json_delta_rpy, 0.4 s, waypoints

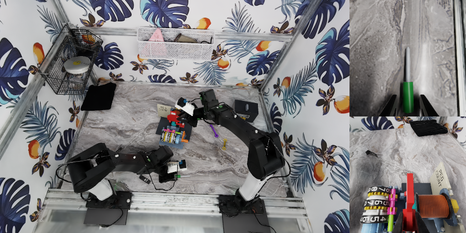R 358 -8 192, 17 80 -58, 98 -21 0, 15. L 122 6 16, -6 -60 -80, -98 -10 15, 29. Camera -144 17 936, 56 0 -83, 3 -100 2

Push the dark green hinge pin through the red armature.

{"right": {"position": {"x": 0.0, "y": 0.0, "z": 0.2}, "rotation": {"roll": 0.1, "pitch": -0.1, "yaw": 0.1}, "grip": 0.00}, "left": {"position": {"x": 0.7, "y": -0.8, "z": -1.2}, "rotation": {"roll": 0.7, "pitch": -1.0, "yaw": -0.1}, "grip": 0.00}}
